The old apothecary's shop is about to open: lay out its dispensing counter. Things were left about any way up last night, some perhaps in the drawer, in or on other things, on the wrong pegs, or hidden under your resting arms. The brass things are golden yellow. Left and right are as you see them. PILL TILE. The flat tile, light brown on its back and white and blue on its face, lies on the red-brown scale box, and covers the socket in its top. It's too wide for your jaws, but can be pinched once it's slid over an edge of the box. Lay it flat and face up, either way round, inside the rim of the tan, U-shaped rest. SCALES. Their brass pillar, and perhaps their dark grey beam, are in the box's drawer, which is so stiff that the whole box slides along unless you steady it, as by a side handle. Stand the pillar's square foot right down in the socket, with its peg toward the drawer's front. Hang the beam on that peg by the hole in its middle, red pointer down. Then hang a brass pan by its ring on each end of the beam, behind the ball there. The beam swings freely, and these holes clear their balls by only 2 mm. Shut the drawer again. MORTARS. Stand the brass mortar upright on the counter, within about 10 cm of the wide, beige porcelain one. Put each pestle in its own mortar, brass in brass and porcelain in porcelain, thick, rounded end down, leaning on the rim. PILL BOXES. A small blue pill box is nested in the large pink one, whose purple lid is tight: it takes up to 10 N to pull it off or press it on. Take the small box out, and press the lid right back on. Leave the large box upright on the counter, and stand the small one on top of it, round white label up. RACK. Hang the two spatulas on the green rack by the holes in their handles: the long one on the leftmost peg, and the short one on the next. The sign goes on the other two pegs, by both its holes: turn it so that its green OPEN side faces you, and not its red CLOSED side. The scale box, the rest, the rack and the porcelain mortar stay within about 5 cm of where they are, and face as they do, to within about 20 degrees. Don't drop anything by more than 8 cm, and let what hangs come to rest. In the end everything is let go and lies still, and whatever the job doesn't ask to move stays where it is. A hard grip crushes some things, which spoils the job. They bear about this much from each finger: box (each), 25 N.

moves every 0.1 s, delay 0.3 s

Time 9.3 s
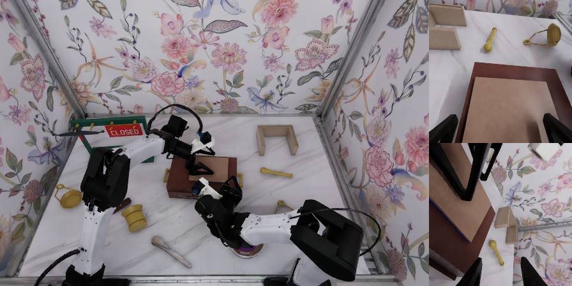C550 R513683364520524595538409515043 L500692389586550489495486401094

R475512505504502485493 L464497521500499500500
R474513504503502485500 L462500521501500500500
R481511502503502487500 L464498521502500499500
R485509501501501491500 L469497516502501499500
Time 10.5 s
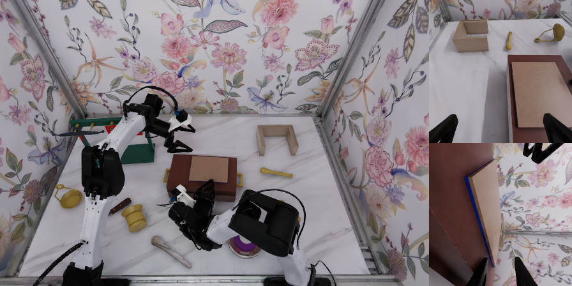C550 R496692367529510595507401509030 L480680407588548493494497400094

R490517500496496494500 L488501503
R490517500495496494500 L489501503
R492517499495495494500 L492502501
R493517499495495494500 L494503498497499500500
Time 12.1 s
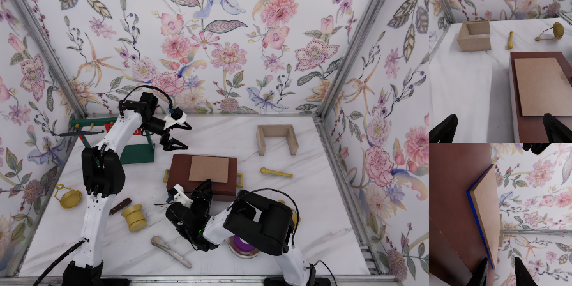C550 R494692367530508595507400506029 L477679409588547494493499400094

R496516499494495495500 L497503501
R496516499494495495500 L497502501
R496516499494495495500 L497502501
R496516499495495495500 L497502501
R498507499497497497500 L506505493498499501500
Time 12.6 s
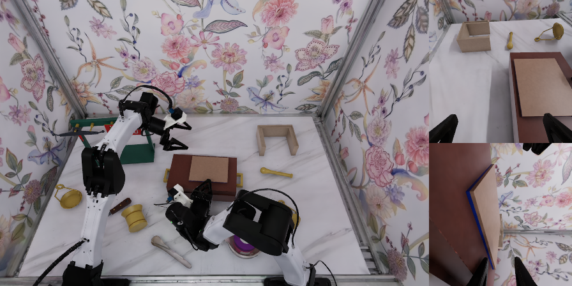C550 R494692367531508595507400506029 L477679409588546494493499400094

R501499500499499499500 L515507486497499502500
R501497493499500499500 L526510478495499502500
R500495486 L538511477497500503500
R501493480500501499500 L547511472497502503500
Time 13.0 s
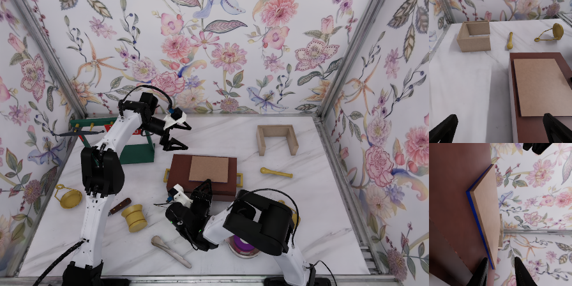C550 R494692367531508595507400506029 L477679409588546494494498400094

R501494474500500500500 L554512468497503504500
R502495473500501501500 L557505470502503504500
R505496472499501501500 L555487476509502503500
R503499478496500503500 L551476483513501501500
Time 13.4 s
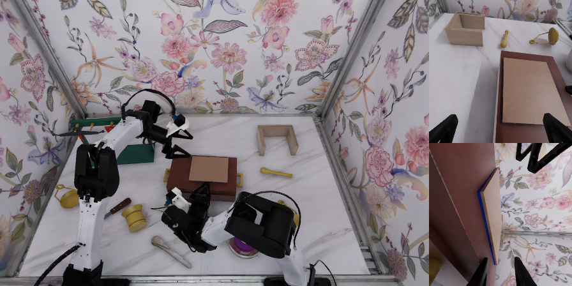C550 R492692364528510595505401509029 L480685400588547490498483402094

R503504483493499503500 L546472488515501499500
R505505489494499502500 L538474493514501498500
R500504494494499503505 L532479493513503498500
R496502497495498504505 L529481493512504498500
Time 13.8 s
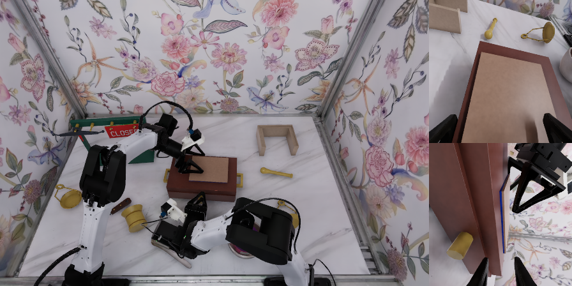C550 R489695355524518595505402517029 L491693390585551484499473404094

R493501499496498504500 L526482492512504498500
R493499500497497504500 L525482492511504498500
R494496500500498503500 L524481492511504498500
R495495501500498503500 L524479492511504498500
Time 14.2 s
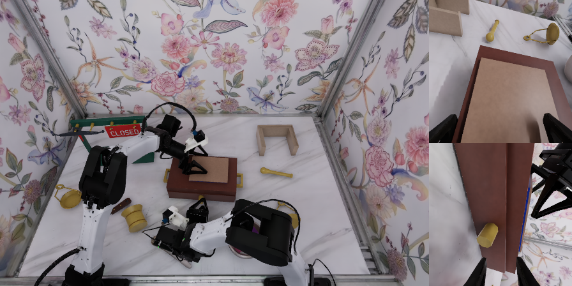C550 R490701352521529593504404529033 L494694390585551487500475403094

R497494501501499502500 L524478492511504498500
R498495501500499502500 L524477492511504499500
R498495501500499502500 L524476492510504499500
R499494501 L524476492510504499500
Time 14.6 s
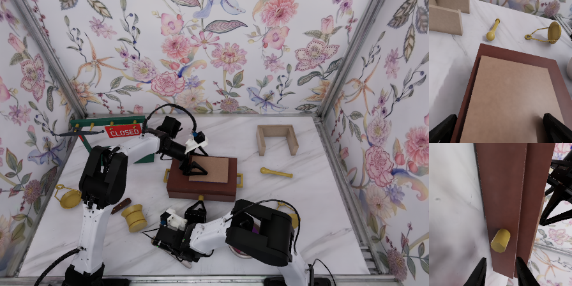C550 R487704352517537592504407536033 L494695390585551487500475403094

R500491502503500502500 L522476493510504498500
R502489503505501501500 L517479494508504497500
R503488503505501501500 L510484496505503497500
R503487503506502501500 L504492500502502497500
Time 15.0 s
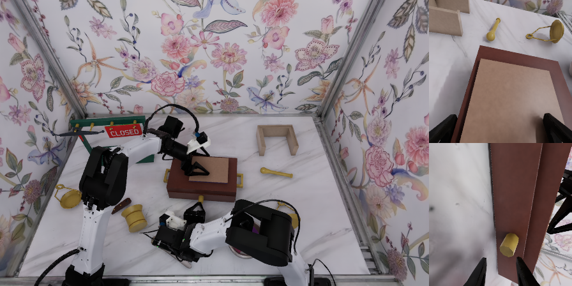C550 R486707351514542590504409542033 L496694389584553489500479402094

R504487504506502501500 L496500506
R503486504506502502500 L494503509
R503487503506502501500 L494504509
R502487503505502501500 L497504507
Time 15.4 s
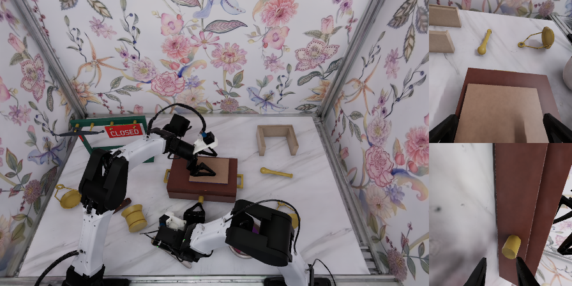C550 R486707351514543589504410542033 L502689385585552487495484401094

R501489502504501502500 L500504504
R500491502502501502500 L502504502
R499494501 L502505501
L501506500
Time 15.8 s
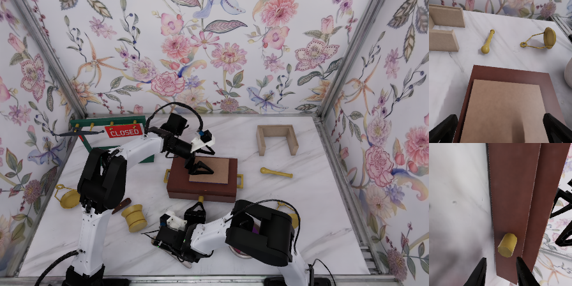C550 R486706351515539591504408539033 L500688387585551489496484401094

L501507500
L501506499
L501503499
hold
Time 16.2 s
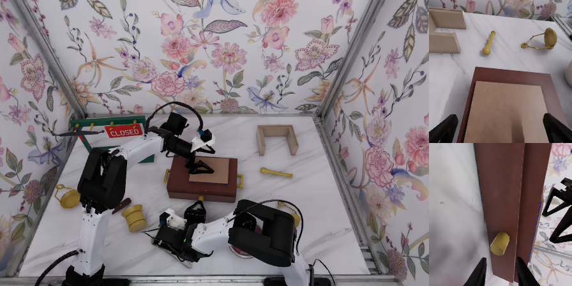C550 R486704352514538592505407537033 L500688388586551489496485401094

hold
hold
hold
hold
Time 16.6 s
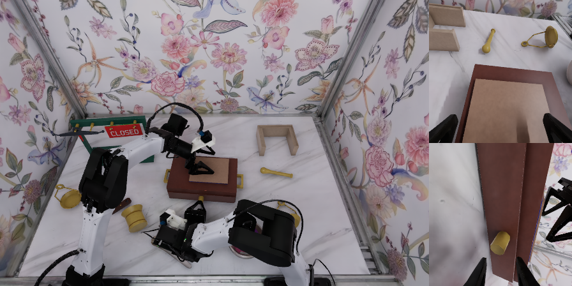C550 R487704351515538591504407537033 L500689388585551488496484401094

hold
R500502500
R501505505 L500500499
R502508511 L500501497
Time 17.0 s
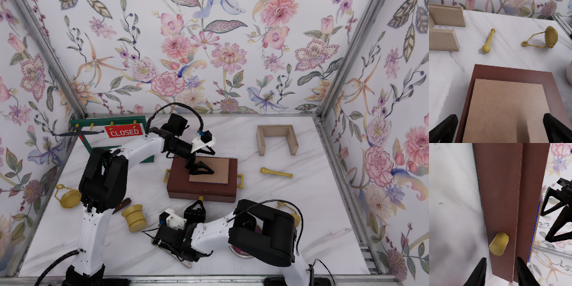C550 R486703352515538591505407537033 L500689388585551488496484401094

R503510515500500500500 L500503496
R505514516 L500504496
R506517514499499497500 L500506495
R504518511498498496500 L500505495
R505519511498499496500 L499506495
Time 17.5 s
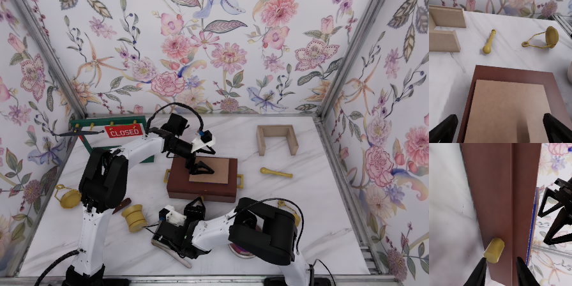C550 R486703355515537592509407536033 L500690388586551489496485401094

R506518510497500497500 L499507494
R507517508497500497500 L499508494
R508516506497501497500 L500509494
R509516505497501496500 L500509495
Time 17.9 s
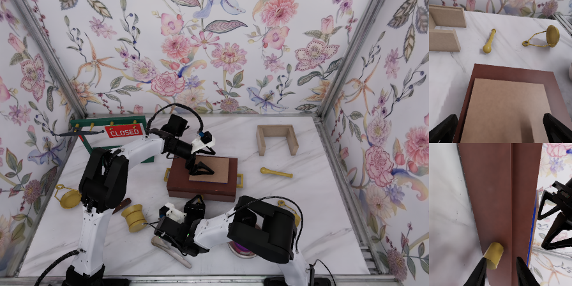C550 R485703357513536592508407535033 L500690388586550489496486401094

R509516505497501496500 L500509495
R509516505497501496500 L500510494
R509515504498501496495 L500510494
R508514503498501496495 L500509494497501502500
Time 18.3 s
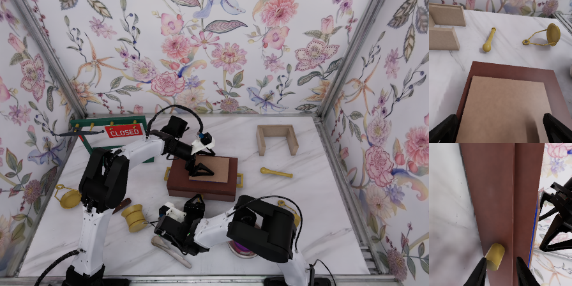C550 R485704357513536592508407535033 L500692388586550489496486401094

R508512502498500497490 L500507494497501502500
R507508502498500497490 L500507494497501502500
R498500497499498500490 L500507494497500502500
R497501495498498499490 L500507494497500502500
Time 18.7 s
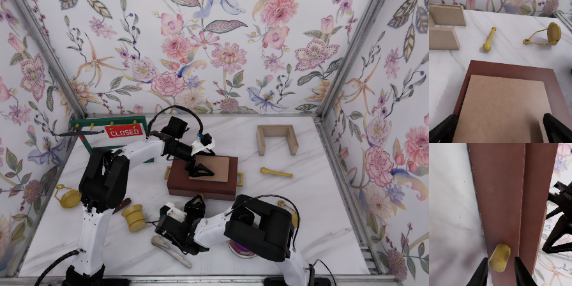C550 R485705358514536592508407536029 L500692388586550490496487401094

R497501495498498499495 L500507494497500502500
R497502495498498499495 L500507494497500502500
R497502495498498499495 L500507495497500502500
R497501495498498499505 L499507495497500502500
